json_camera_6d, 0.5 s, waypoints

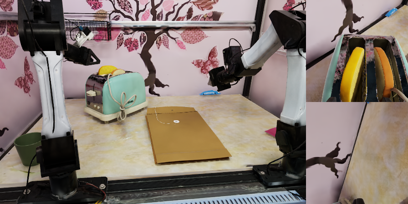R 272 -89 987, -29 15 95, 31 95 -6, 0. L -255 -177 894, 59 16 79, 76 21 -61, 45. Camera 399, 0 -94 -34
{"right": {"position": [0.272, -0.089, 0.987], "rotation": [0.907, -0.273, 0.321, 0.306, 0.950, -0.056], "gripper": 0.000}, "left": {"position": [-0.255, -0.177, 0.894], "rotation": [0.261, -0.965, -0.005, 0.765, 0.210, -0.609], "gripper": 0.045}}

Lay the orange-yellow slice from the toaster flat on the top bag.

{"right": {"position": [0.272, -0.089, 0.987], "rotation": [0.907, -0.273, 0.321, 0.306, 0.950, -0.055], "gripper": 0.000}, "left": {"position": [-0.225, -0.167, 0.956], "rotation": [0.301, -0.953, -0.031, 0.667, 0.234, -0.707], "gripper": 0.036}}
